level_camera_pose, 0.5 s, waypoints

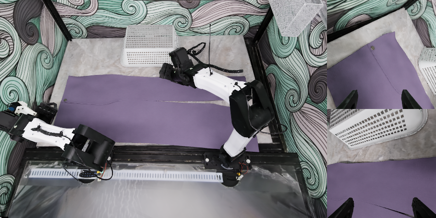R 8 723 554, -38 73 57, 88 47 -1, 78. L -493 711 361, -12 62 77, 55 -61 57, 60. Camera 862, -2 89 46, 100 2 0
R502681388462573557588547499078 L377678340488562577555439557060

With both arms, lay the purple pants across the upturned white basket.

R537687370469589533594534496071 L377678340489562577555439557060
